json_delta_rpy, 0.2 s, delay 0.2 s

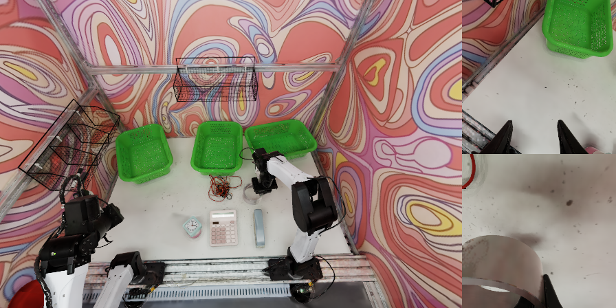R 301 -207 78, -2 4 -100, 12 -99 -4, 9. L 149 358 242, 62 29 -72, 56 -82 15, 46. Camera -122 -65 881, 64 0 -77, -2 -100 -1

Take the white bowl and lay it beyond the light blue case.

{"right": {"position": {"x": 0.0, "y": 0.0, "z": -10.4}, "rotation": {"roll": 0.1, "pitch": -0.1, "yaw": 0.1}, "grip": 0.00}, "left": {"position": {"x": -19.5, "y": 27.0, "z": -0.3}, "rotation": {"roll": 0.6, "pitch": 2.4, "yaw": 3.6}}}
